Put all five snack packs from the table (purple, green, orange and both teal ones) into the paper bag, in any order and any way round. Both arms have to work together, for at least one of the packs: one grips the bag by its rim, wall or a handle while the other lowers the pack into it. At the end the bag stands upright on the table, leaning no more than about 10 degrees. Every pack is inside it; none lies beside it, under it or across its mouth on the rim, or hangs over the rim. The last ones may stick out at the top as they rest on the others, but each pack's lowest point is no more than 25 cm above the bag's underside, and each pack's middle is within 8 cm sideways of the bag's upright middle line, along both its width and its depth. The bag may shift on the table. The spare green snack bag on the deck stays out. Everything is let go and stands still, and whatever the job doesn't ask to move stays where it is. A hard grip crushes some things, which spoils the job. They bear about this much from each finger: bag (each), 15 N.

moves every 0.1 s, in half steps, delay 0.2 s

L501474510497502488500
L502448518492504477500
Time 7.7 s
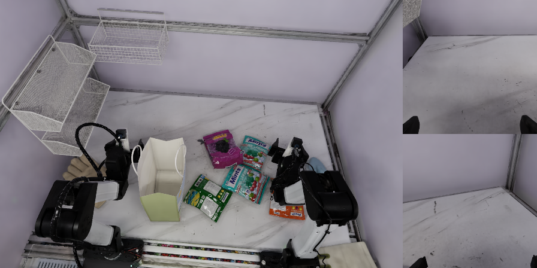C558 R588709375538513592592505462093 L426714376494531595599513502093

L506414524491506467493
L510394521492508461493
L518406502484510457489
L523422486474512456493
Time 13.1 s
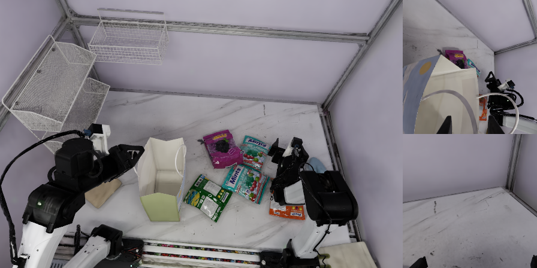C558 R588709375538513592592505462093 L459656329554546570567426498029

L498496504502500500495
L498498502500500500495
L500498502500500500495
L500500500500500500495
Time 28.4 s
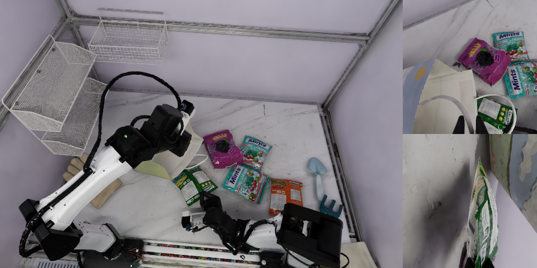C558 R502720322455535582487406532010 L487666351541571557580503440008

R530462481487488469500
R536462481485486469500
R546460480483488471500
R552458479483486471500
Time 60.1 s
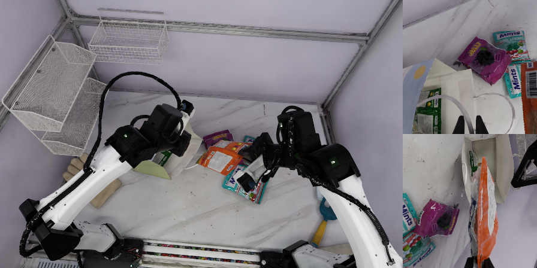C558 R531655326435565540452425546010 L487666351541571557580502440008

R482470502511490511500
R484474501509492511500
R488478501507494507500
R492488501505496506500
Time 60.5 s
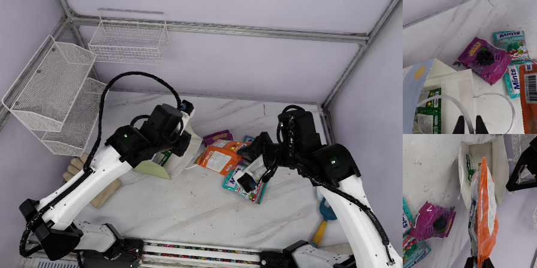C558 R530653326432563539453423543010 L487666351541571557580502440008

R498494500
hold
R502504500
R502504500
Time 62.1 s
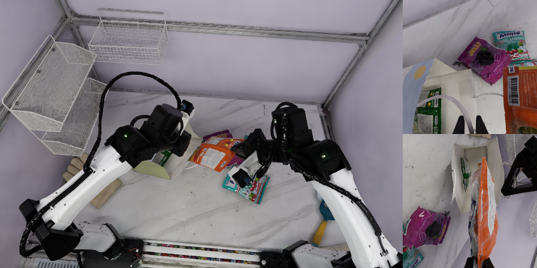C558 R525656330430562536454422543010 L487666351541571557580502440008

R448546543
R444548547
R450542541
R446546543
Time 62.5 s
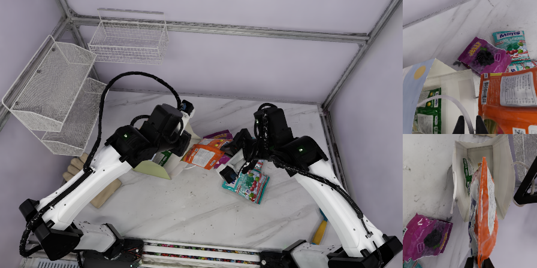C558 R517665335430563535453424545010 L487666351541571557580502440008

R444548545
R453538536
R451544537
R449546539
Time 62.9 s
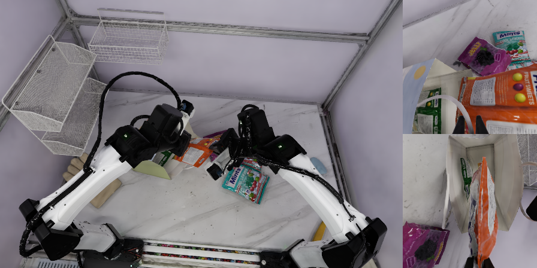C558 R510672340430563534453424545010 L487666351541571557580502440008

R441550540
R443554539
R461540530
R466530527
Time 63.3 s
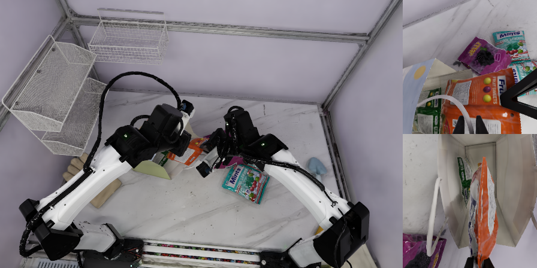C558 R502680345431563534453424545010 L487666351541571557580502440008

R468524523
R466526521
R471524517
R475520514
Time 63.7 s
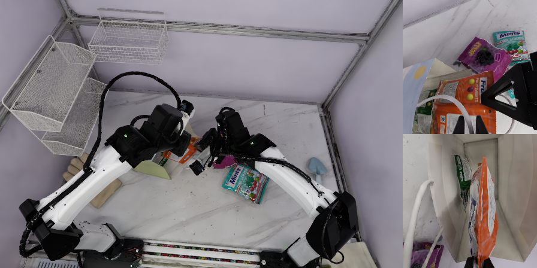C558 R498684349431563535454424545010 L487666351541571557580502440008

R479514514
R477514512
R477516512
R477516512
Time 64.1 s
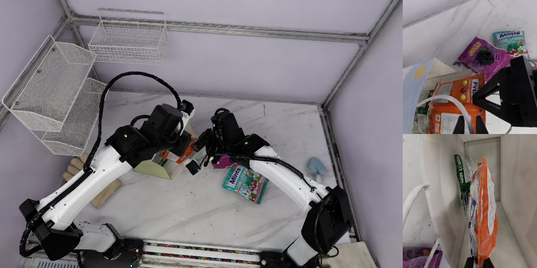C558 R496687350431563535454424545010 L487666351541571557580502440008

R477514512
R481510512
R485504509500502500518
R487500507502502500518
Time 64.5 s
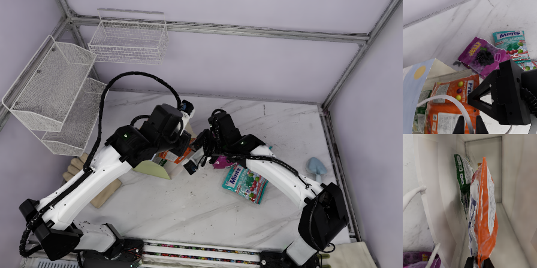C558 R494689351431563535453424545010 L487666351541571557580502440008

R488500505500502500511
R488502503
R490504503
R492506501
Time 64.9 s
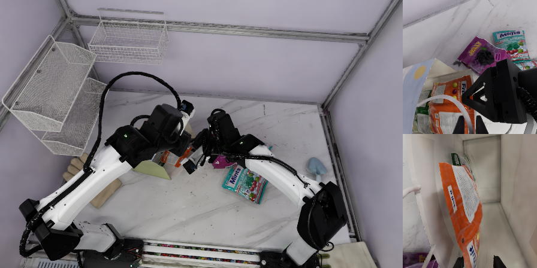C558 R494689352430562536454423545027 L487667351541572557580502440008

R496510498
R498510498
R500508500
R502506500
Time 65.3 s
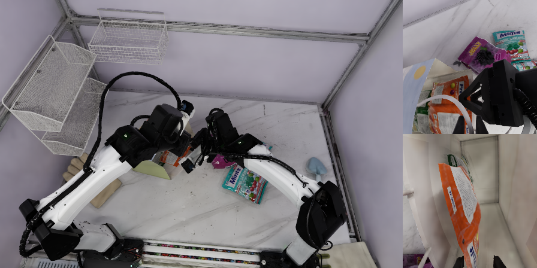C558 R492689352430562536454423545027 L487667351541572557580502440008

hold
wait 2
R521484488
R538466476
R561442462
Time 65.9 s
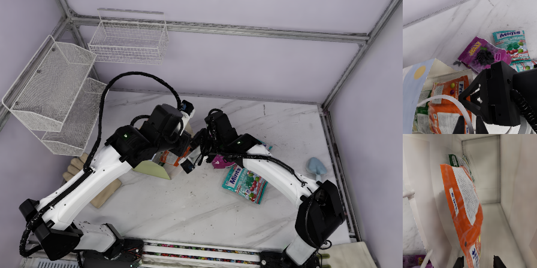C558 R492690352431563536454424545027 L487667351541572557580502440008

R576416451
R588414448
R587434444496498500500
R573462447492496499500
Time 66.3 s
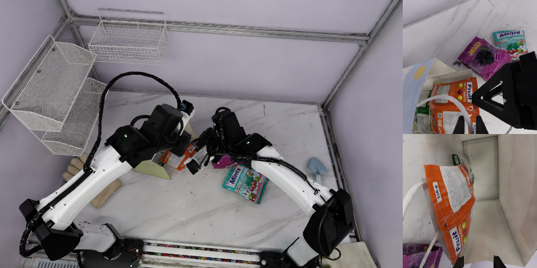C558 R501679348431562538455423545027 L487667351541572557580502440008

R576496451482498500500
R584514452478500502500
R580522456476502502500
R574536455474502506511
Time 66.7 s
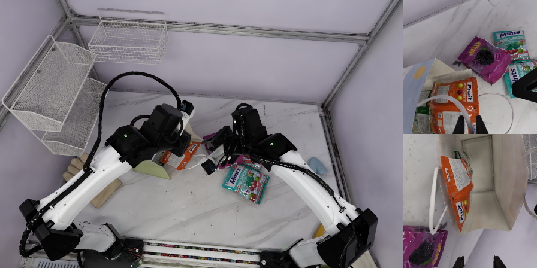C558 R512674344432563537457424549027 L487667351541572557580502440008

R566544458473502509511
R569554460469502511506
R567554464469502515511
R565552462472502519510
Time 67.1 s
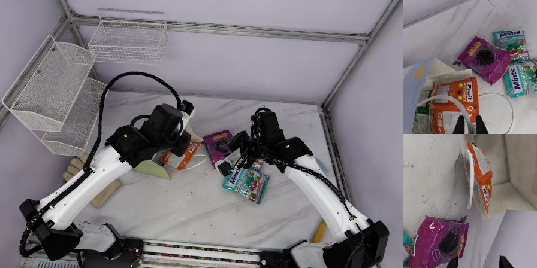C558 R523679341433566534461430560038 L487667351541572557580502440008

R561548460474502519506
R561544462476502522512
R561540464476504524512
R561538464478504526507
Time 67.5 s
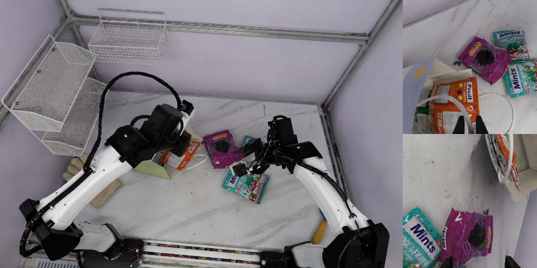C558 R534689339431567529470438572050 L487667351541572557580502440008

R535522465451530533500
R509508467421556539500
R493502470396578546500
R491502473378592549500
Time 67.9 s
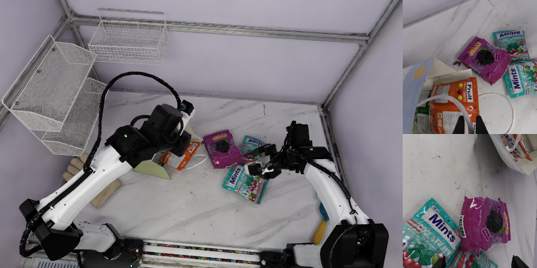C558 R544693338428563529486447583059 L487667351541572557580502440008

R494504474370600550500
R494504474366604551500
R496506476364606551500
R496506476364606551500
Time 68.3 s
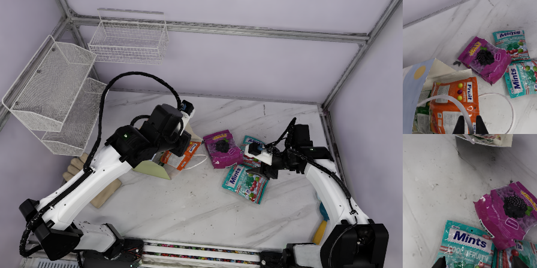C558 R541691338428564529534495594059 L487667351541572557580502440008

R496506476362606551500
R496506476362606549500
R522520478394580544513
R548534479425556539513
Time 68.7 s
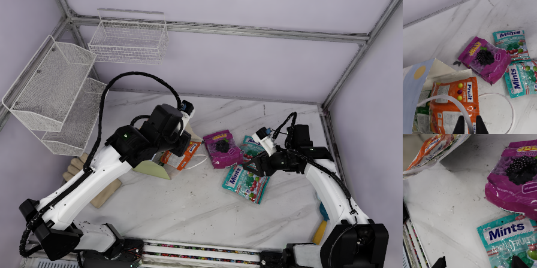C558 R540688340430566527570558541059 L487667351541572557580502440008

R568548480451536535507
R550538477468520527500
R542534472478510528510
R545532468487508529510
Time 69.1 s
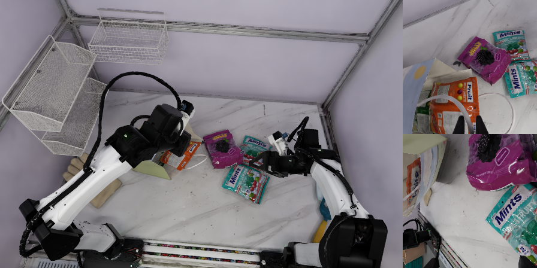C558 R551694342428564527567575499072 L487667351541572557580502440008

R557540465487510533505
R541530466490508527500
R531530463495508529500
R529528461497510530500
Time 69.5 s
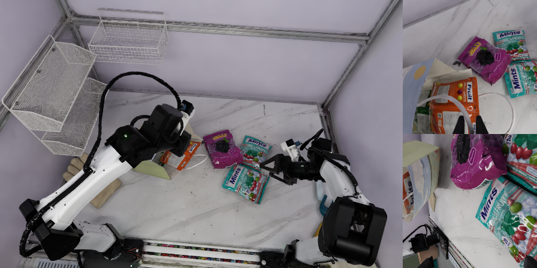C558 R560700341425559529559580489081 L487667351541572557580502440008

R535536461495512533500
R525526468497510528500
R507520471500506524500
R498516474502506522500
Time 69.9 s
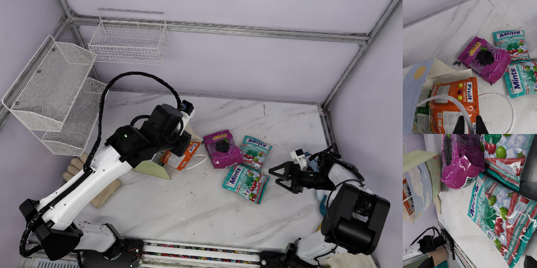C558 R569707338421553532550585482081 L487667351541572557580502440008

R496518476500506522500
R498518480500508520500
R499512484501508516500
R497508484503508514500
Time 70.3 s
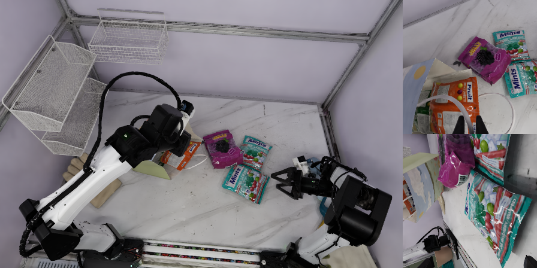C558 R571712336419547534543588479081 L487667351541572557580502440008

R497506486503508514500
R497508486501506516500
R497508486501506516500
R497504486501506514500
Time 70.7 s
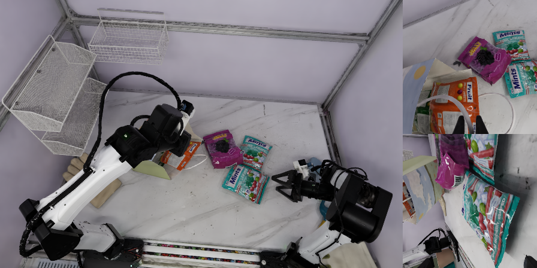C558 R571715335419546536541589478081 L487667351541572557580502440008

R495496486501506512500
R493492489501504512500
R491492489501504512500
R491490487501504512500
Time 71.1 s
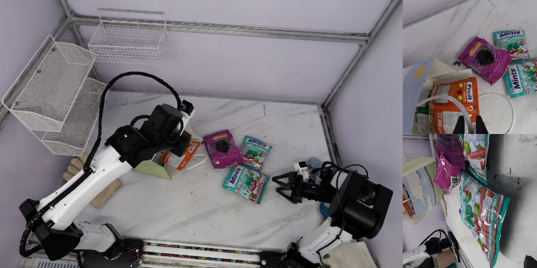C558 R572717335418544537539589478081 L487667351541572557580502440008

R491490487501504510500
R493490489499504508500
R493490493499502506500
R496492496
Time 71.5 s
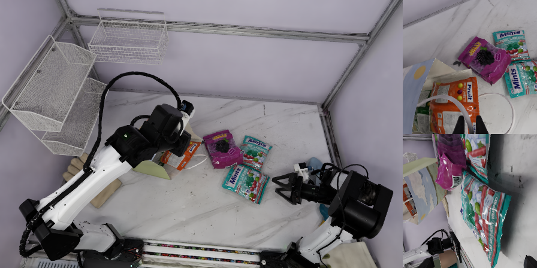C558 R572717334417542538536591478081 L487667351541572557580502440008

R498494496
R500496498
hold
hold
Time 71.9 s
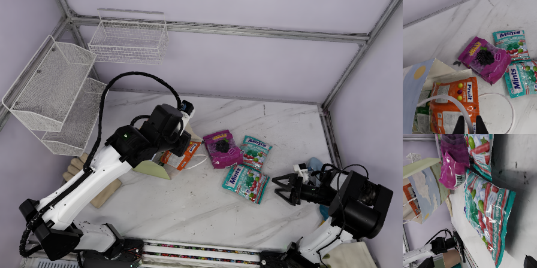C558 R571716334417540538534591477081 L487667351541572557580502440008

hold
hold
hold
hold
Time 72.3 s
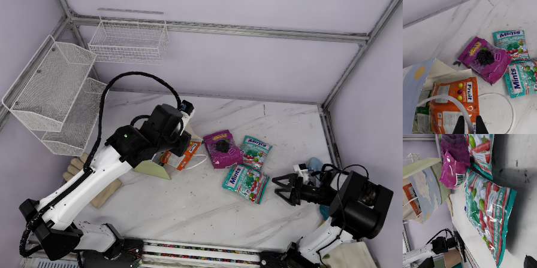C558 R571715333417540538533591477081 L487667351541572557580502440008

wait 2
R494516505
R487530507502502500500
R483542510
R479546514502504500500
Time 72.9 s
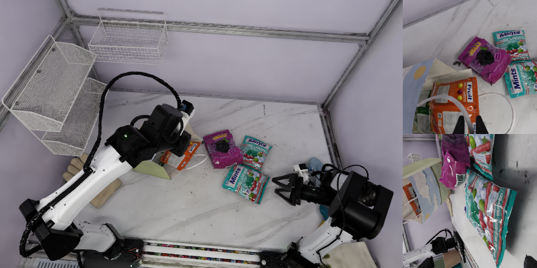C558 R571717333417540539534591477081 L487667351541572557580502440008

R478540522
R476536526
R473522531
R471514533
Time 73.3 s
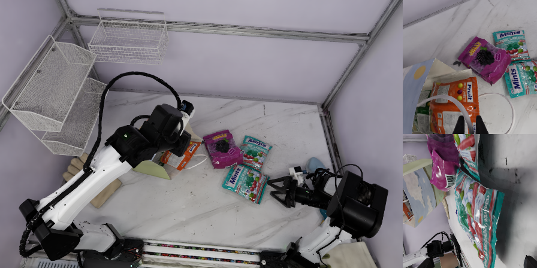C558 R567722334418541539534591476081 L487667351541572557580502440008

R469510531
R469510531
R471510531500504496500
R473510533500506496500
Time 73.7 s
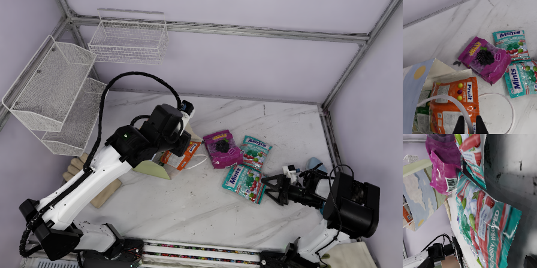C558 R562723336417539540532592477081 L487667351541572557580502440008

R484512528499506494500
R486512527501506494500
R488512527501504492500
R484512524501504492500
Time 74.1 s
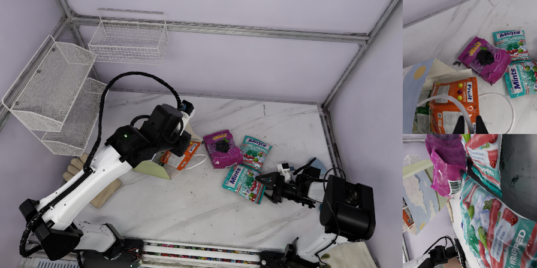C558 R557723339416538540530592476081 L487667351541572557580502440008

R488512521501504492500
R494510517501504492495
R497506514501504492495
R497502512501502492495
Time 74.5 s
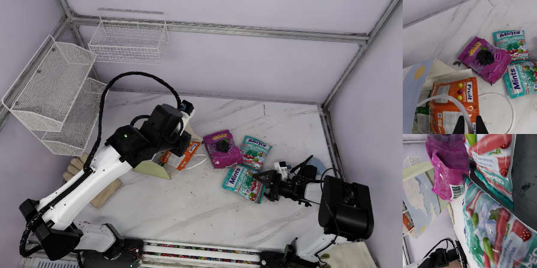C558 R555723341417538540530592475079 L487667351541572557580502440008

R495498513503502494495
R495494513505500493495
R495492513505500493495
R495494513508500495495
